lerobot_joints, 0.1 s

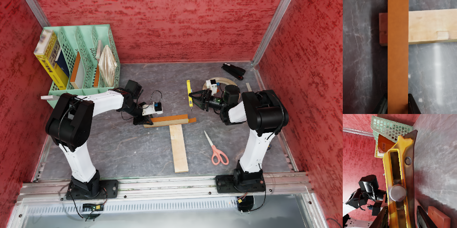R joints 5 109 37 60 -60 70, 380 -131 128, 42 90 -13, 12 -20 -97, 34. L joints -25 106 64 -32 30 59, 302 70 51, 0 -54 -84, -100 -1 1, 22. Camera -164 -1 848, 53 -3 -85, -4 -100 1
{"right_j1.pos": 4.7, "right_j2.pos": 109.3, "right_j3.pos": 36.9, "right_j4.pos": 60.2, "right_j5.pos": -60.4, "right_j6.pos": 69.7, "right_grip.pos": 38, "left_j1.pos": -24.8, "left_j2.pos": 105.9, "left_j3.pos": 63.7, "left_j4.pos": -32.0, "left_j5.pos": 29.9, "left_j6.pos": 59.3, "left_grip.pos": 24}

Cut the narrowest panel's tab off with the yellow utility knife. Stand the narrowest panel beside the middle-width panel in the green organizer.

{"right_j1.pos": 4.7, "right_j2.pos": 109.6, "right_j3.pos": 37.2, "right_j4.pos": 61.4, "right_j5.pos": -60.7, "right_j6.pos": 69.3, "right_grip.pos": 0, "left_j1.pos": -24.8, "left_j2.pos": 105.9, "left_j3.pos": 63.7, "left_j4.pos": -32.0, "left_j5.pos": 29.9, "left_j6.pos": 59.3, "left_grip.pos": 0}
